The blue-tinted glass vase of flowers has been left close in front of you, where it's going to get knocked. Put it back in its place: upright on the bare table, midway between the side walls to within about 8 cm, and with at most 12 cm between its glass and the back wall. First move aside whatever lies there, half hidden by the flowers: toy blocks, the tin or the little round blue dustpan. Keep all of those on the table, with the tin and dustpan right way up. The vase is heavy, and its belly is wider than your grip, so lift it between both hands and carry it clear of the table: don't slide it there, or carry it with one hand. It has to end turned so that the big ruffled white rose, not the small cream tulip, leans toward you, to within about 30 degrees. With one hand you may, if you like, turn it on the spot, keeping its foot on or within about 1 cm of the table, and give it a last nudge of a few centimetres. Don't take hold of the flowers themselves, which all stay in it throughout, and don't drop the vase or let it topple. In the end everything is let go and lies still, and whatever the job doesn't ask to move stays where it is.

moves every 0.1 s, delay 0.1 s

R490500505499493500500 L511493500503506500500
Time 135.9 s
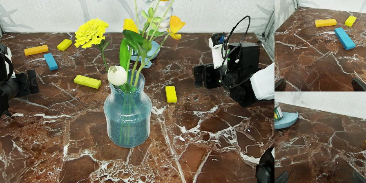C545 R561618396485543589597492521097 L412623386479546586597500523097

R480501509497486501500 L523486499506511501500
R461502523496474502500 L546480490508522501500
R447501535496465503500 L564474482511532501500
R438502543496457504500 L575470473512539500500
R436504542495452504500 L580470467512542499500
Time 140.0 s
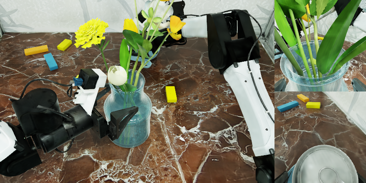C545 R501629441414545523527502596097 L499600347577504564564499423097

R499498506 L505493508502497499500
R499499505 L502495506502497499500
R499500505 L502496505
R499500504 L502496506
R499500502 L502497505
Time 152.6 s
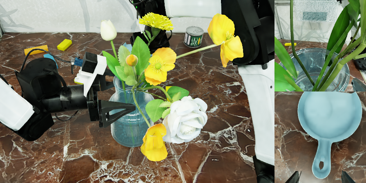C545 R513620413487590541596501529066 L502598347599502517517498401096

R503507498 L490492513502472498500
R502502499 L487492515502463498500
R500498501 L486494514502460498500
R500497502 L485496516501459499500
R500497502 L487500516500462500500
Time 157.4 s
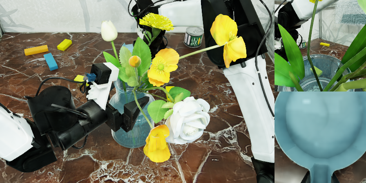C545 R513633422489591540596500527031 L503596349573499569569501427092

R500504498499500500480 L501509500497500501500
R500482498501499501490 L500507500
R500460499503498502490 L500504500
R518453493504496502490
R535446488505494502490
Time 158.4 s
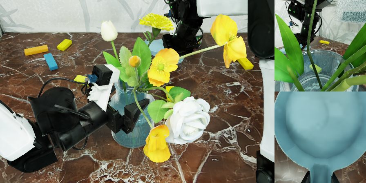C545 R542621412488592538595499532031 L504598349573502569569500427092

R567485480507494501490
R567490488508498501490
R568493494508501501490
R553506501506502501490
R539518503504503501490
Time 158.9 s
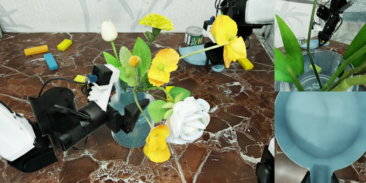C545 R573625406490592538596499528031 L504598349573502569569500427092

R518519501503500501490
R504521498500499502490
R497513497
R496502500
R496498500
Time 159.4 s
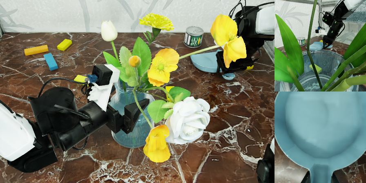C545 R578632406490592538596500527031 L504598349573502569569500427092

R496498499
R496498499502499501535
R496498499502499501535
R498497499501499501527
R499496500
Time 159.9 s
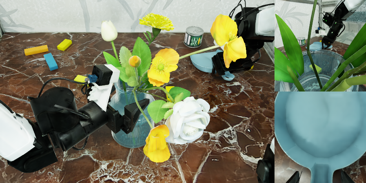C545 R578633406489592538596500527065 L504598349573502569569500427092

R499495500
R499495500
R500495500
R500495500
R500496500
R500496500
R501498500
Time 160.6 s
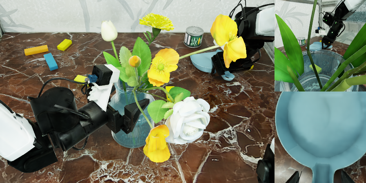C545 R578632406488591539596500528065 L504598349573502569569500427092

hold
hold
hold
R501487493501500500500 L500500500500500500472
R502474486502499500500 L500500500500500500472
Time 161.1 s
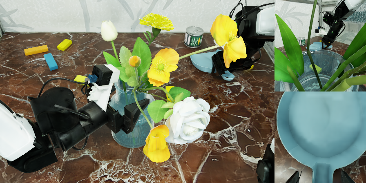C545 R578631406488591539596500528065 L503598349572502569569500428080

R499460473504496502500 L500500499500501500484
R496452464506493503500 L500500499500501500485
R478456466518483507500 L500500499500501500485
R460461474530473510500
R444476474534466514500
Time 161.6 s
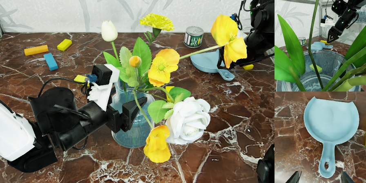C545 R573614392478583552592499540065 L503598349572502569569500428079

R437482477536462516500
R434485473534460519532
R430486468532458520532
R429489461529457522517
R430492455526456523500
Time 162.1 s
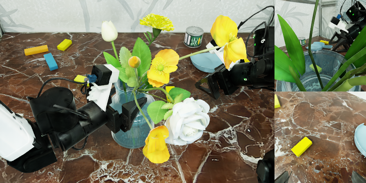C545 R551615376436554555565500576096 L503598349573502569569500427079

R433493449523456523500
R436492446521455523500
R443495449516459522500
R450498453511462521500
R466501467504473516500
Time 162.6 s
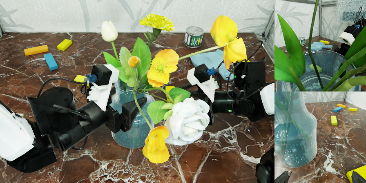C545 R528619354405526518519499598096 L503598349573502569569500427079

R478503479500483510500
R490498491500491506500
R494498495499495504500
R497500498498497502500
R498502498497498502500
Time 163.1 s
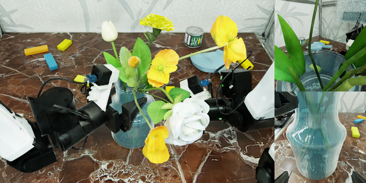C545 R523619349402518505505498600096 L503598349573502569569500427079

R498503498496499501500
R498503498496499501500
R499502498497499500500
hold
hold
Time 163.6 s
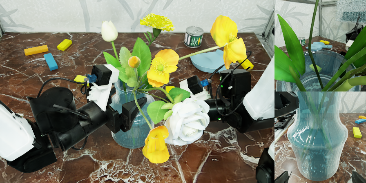C545 R522620348402517504504500600096 L503598349573502569569500427079

hold
hold
hold
hold
hold
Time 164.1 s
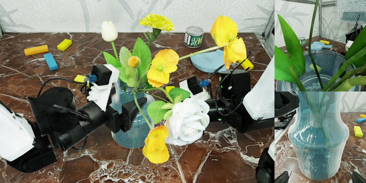C545 R522620348402518503503502600096 L503598349573502569569500427079

R500499502
R500499502
hold
hold
hold
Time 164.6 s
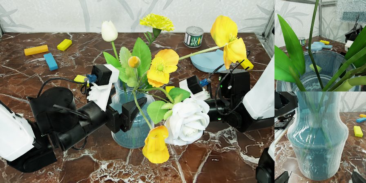C545 R522620348402518503503502600096 L503598349573502569569500427079

R491500503503502501500
R482500506504504502500
R476503504502504501500
R475503503499505500500
R480500503500504500500 L502497498500501499490
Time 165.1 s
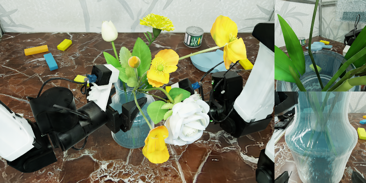C545 R515622347402517501501500600096 L503598349573502569569500427079

R484500502499503500500 L504495497500502498490
R491500504500503500500 L507492495500504497490
R493499502 L508489494500505495490
R495498501500500501500 L509481494502505493490
R495497500 L509473494504505490490
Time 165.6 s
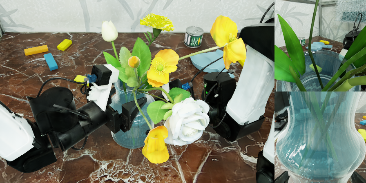C545 R512622348402518503503499600096 L503598349573502569569500427079

R495494500502499502494 L508451494508505482490
R495492500503498503494 L507429494513505475490
R495488500501498502495 L506408492516506471490
R495484499499497502505 L506388490518507467490
R495472508499498501500 L506374496521510468490
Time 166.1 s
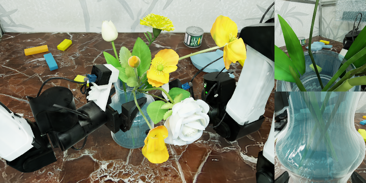C545 R512621347402518502502500600094 L503598349573503568568500427079

R495462518 L506362503523513469490
R494461537500501502500 L506359518527515470490
R492466549501501502500 L506363526530517472490
R492479556500502501500 L507378534529517475490
R492489557498503500500 L508389536529517479490
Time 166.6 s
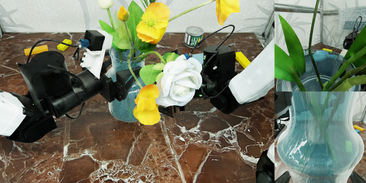C545 R510605364401514507506495600093 L500582365575496566566502425079

R492498557497503499500 L510399537528517482490
R491500558497503499500 L510404538528517484490
R491500559497503499500 L510406539528517485490
R490500559498503500500 L511407539528516486490
R490501558498503500500 L511410538528516488490
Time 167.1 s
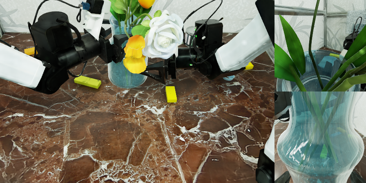C545 R508603391402514513513495599093 L499579392579497561561502421079

R489503558497503499500 L511413538527516489490
R488504558496503499500 L512415538527516490490
R487505558496503499500 L513417538526515491490
R487508557495504499500 L514419537525515492490
R486510556495503499500 L514422537524515493490
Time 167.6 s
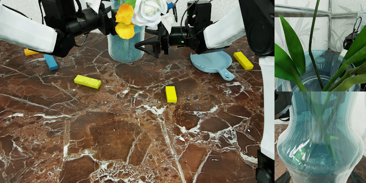C545 R506601418403514520519493598092 L497577419583496555555504417079

R485513556494503499500 L515424536523515494490
R484515556494503499500 L516426536522515494490
R484519553494503500500 L517428532522514494490
R483522550494503500500 L518431529522513495490
R483528538496501500500 L518435516524512494490
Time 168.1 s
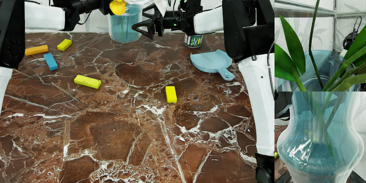C545 R504601444404513527526491596092 L495577445587496549549506413079

R482532529497500500500 L518438506526510493490
R483537513497499500500 L517442492526509493490
R484538503497498500500 L518443483526508493490
R485539495495498500500 L519452479521507494490
R485536494495498500500 L520458480519507494490
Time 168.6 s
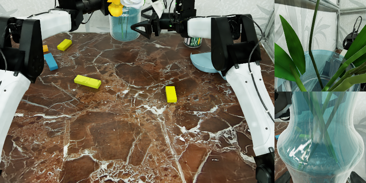C545 R503610453405514529528492596092 L494587455588497547547505412079

R486531494495498500500 L521468482515507495490
R486530494495498500500 L521481485510507496490
R487529493495499500500 L521497487504506498490
R488526494495500499500 L520510489499506499490
R491520496496500499500 L516512492498504499490
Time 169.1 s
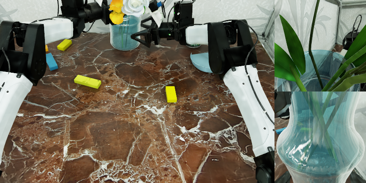C545 R503621451405517527527499596092 L494597455588502547547499412079

R494513500498501500500 L512513495498503499490
R498510502498502500500 L507510499499501500490
R500511503498503500500 L502509502500499500490
R501511503498503500514 L502509503500498500518
R501511503498503500505 L501509503500498500518
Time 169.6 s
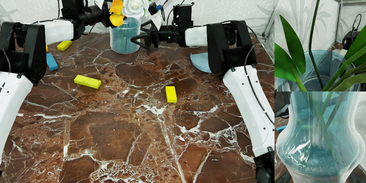C545 R503621451405517527527500596093 L494598455589502546546498411082

R501511503498503500500 L501509503500498500515
R501511503498503500500 L501509503
R501511503498503500500 L501510504
R501512502498502500500 L501510504
R501511502 L501510504
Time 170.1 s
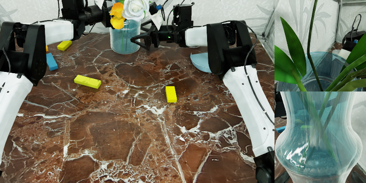C545 R503621451405517527528500596096 L494597455589501546546499411096

R501511501 L501509503
R501509501 L501507503
R500504500 L501503502
hold
L500497501
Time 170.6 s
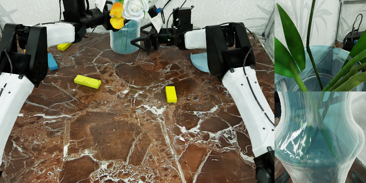C545 R503624452406518528529502596096 L495601455588502547547498412096

L499497501
L500497500
L500497500
L500497500
L500497500
L500497500
L500497500
L500497500
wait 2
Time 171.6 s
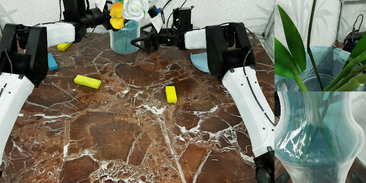C545 R503625452406518528529502596096 L495600456588502547547498412096

hold
R508480499504500500500 L495492497502501499500
R515461498509499501500 L490484493504501499500
R526460493509498501500 L483485489504501499500
R532452491512497502500 L478485485503501499500
R539453493511499502500 L467475481505502499500
R541462495509500502500 L460472477505502499500
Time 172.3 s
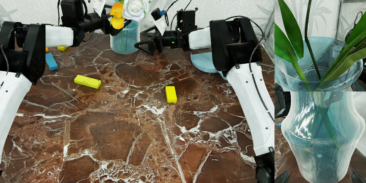C545 R510624448406520528530503595096 L491604452588502547547498412096

R527486496505499501500 L456473474505502499500
R513506495501497501500 L456474473505502499500
R503504496502497501500 L464477478504502499500
R500502496502496501500 L471480482502501500500
R499502496501497501500 L483486488
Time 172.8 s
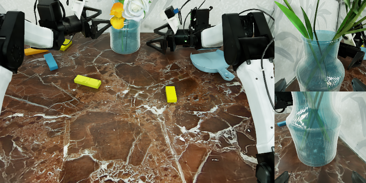C545 R518623448407519531532503595096 L475602446587502548548498413096

R499502496501497501500 L492492490499501500500
R500502497501497501500 L497491493
R499502497501497501500 L498491493
R500502497501497501500 L498489494
R500501498 L498489494
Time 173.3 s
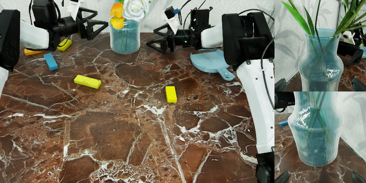C545 R518624447406519529530503595096 L473602445587502548548498413096

R500500500 L498489493
R501498501 L498489494
R501497502 L498488495
R501497502 L498488497
R500497502 L497492498
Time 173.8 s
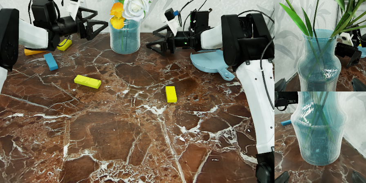C545 R517625446406518528529503596096 L473600443588502547547498412096

R500497502 L498499499
R500497502 L498504500
L499505501
L500504501
L500504501
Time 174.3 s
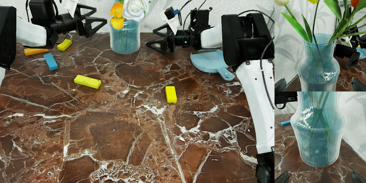C545 R517624447406518528529502596096 L473599443588501547547499412096

L500504501
L500504501
L500504501
L500503501
L500503501
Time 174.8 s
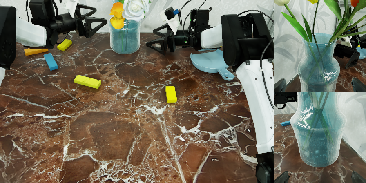C545 R517624447406518528529502596096 L473599443588502547547498412096

L500503501
L500502501
L500502501
L500502501
L500502501
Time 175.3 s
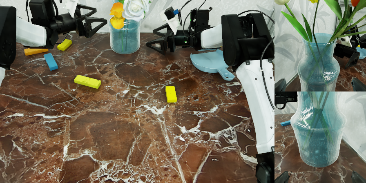C545 R517624447406518528529502596096 L473599443588502547547498412096

L500502501
hold
hold
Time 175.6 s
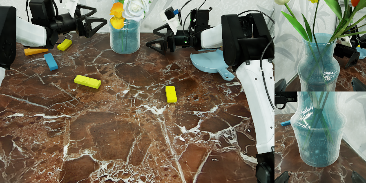C545 R517624447406518528529502596096 L473599443588502547547498412096

done
